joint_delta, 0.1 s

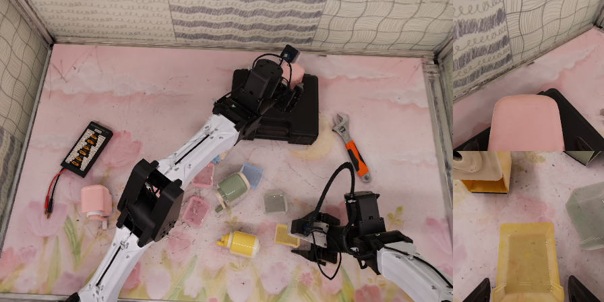R joints 12 81 24 -14 -41 -63, 199 -148 22, 10 68 -72, 99 -14 0, 68. L joints -37 146 127 -9 -1 1, 571 -106 130, 72 -51 -48, -58 -82 -1, 77. Camera 77 22 911, 35 1 -94, 5 -100 0

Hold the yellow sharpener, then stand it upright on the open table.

R502502499505500503460 L499469485475501497501
